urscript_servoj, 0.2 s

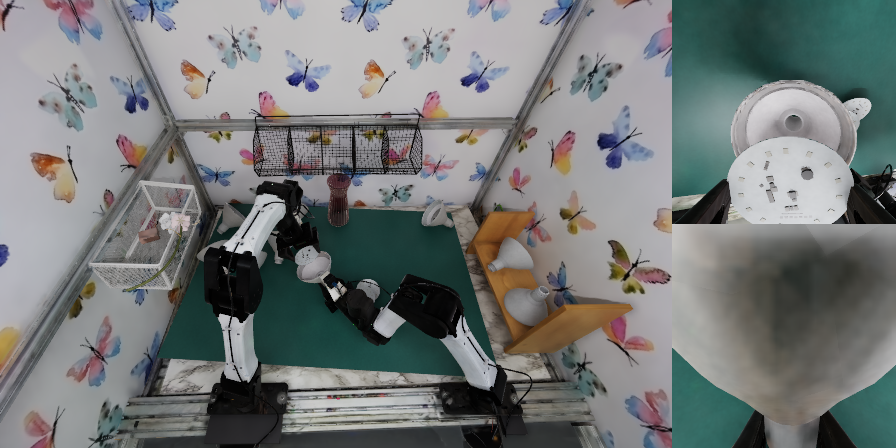R joints 58 134 53 71 18 -10, 332 112 55, 77 62 -16, 63 -74 21, 34. L joints -13 113 108 -84 20 -24, 354 170 184, -5 -32 -95, 19 -93 30, 78. Camera -149 81 885, 66 0 -75, 0 -100 1
servoj([1.0106, 2.3351, 0.9232, 1.2409, 0.3191, -0.1779]) # right
rq_move(161) # right
servoj([-0.2279, 1.9730, 1.8937, -1.4748, 0.3476, -0.4235]) # left
rq_move(39) # left

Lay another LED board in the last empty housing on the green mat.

servoj([1.0063, 2.3326, 0.9419, 1.2826, 0.3231, -0.1786]) # right
rq_move(255) # right
servoj([-0.2369, 1.9649, 1.8835, -1.4471, 0.3685, -0.4267]) # left
rq_move(70) # left
